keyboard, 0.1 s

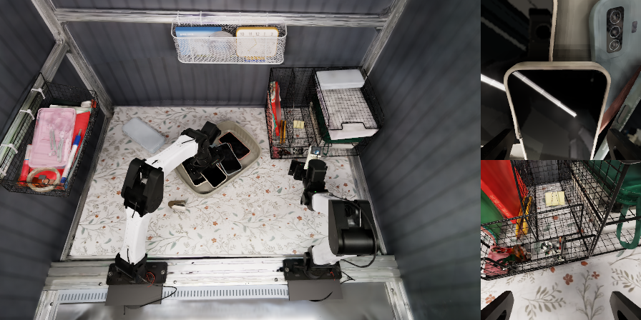R 283 914 517, 9 50 86, 99 7 -14, 89. L -113 951 510, 10 99 9, 76 -14 63, 89. Camera 992, 2 87 50, 100 -2 0

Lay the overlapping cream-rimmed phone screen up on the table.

-
